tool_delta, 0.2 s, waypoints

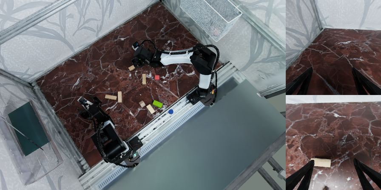R -29 987 526, -41 75 52, 79 2 61, 92. L -360 995 216, -75 39 53, 60 7 80, 92. Camera 1064, 0 96 26, 100 0 0

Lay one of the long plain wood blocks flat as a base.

R492483506496487505500 L500500500
